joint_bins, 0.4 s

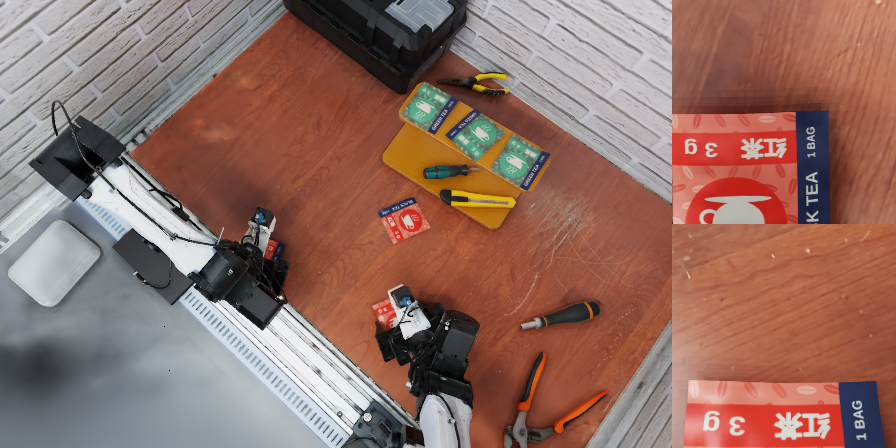R joints 23 69 13 -2 -27 -38, 187 -146 14, 26 60 -75, 92 -38 1, 89. L joints -85 80 40 -56 -25 -108, 83 133 46, 41 12 -90, 36 -93 4, 88. Camera 32 -116 957, 22 20 -96, 66 -75 0

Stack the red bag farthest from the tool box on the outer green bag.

129 128 128 128 128 129 255 128 128 128 128 127 128 255
